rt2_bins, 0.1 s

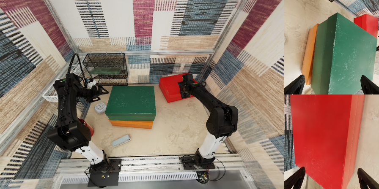R 510 -297 164, 61 -16 -78, -79 -22 -58, 91. L 376 324 281, 40 -55 -73, 6 -78 62, 93. Camera -42 57 796, 63 -1 -78, -3 -100 -1

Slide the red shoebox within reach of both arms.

0 128 126 127 128 129 126 4 128 128 128 128 128 128 0
